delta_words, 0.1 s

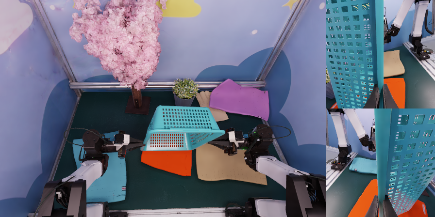R 203 648 368, -100 0 2, 2 -28 96, 9. L -69 647 354, 100 1 7, 7 30 -95, 7. Camera 885, 1 77 64, 100 -2 0

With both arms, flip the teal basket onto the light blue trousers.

R left 5 up 1 near 7 tipaway 33 tipright 1 close 9 L right 5 up 1 near 5 tipaway 32 tipleft 2 close 7
